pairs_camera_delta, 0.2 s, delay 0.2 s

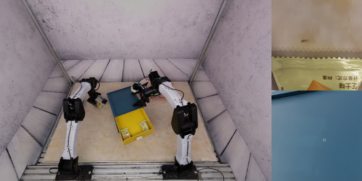R -10 55 825, -85 41 33, -13 -77 63, 86. L -324 111 1070, 7 68 73, -41 69 -60, 37. Camera 892, -1 -66 -75

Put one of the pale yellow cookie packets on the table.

R: position x=+7 y=+20 z=+22 rotation rx=-3.7 ry=+4.0 rz=-1.8 | L: position x=+0 y=-2 z=-2 grip=+26
